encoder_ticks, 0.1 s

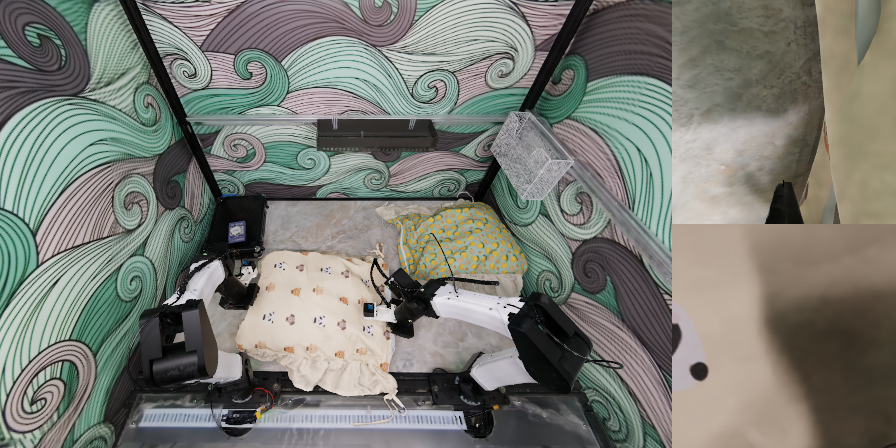R joints 42 82 38 -34 -14 -41, 162 -106 25, 1 32 -95, 99 -11 -3, 0. L joints 12 79 48 -61 12 16, 208 313 68, 2 -21 -98, -7 -97 21, 0. Camera -153 45 866, 66 1 -75, 1 -100 -1
2521,2985,2482,1664,1885,1587,0,2183,2951,2599,1355,2187,2235,0

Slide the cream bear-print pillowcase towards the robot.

2572,2983,2490,1726,1849,1600,0,2258,2859,2539,1274,2208,2283,0
